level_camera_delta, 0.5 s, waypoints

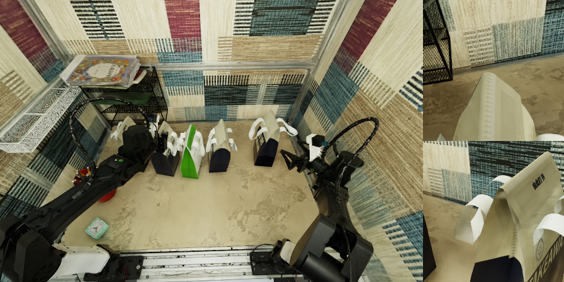R 314 548 409, -51 12 85, 86 2 52, 91. L -216 532 474, 14 38 91, 98 8 -19, 52. Camera 794, -1 78 63, 100 1 0

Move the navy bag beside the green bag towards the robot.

L500500500499500500479
